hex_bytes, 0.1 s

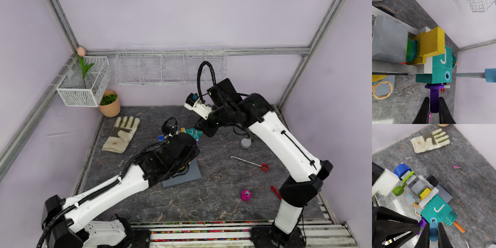R 44 533 426, -55 77 33, 52 1 85, 13. L 30 604 382, 41 57 71, 67 -72 19, 11. Camera 878, 0 77 63, 100 0 0

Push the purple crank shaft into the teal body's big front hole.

800800800800800800E4A7EB8077FB80983D7EEFFF
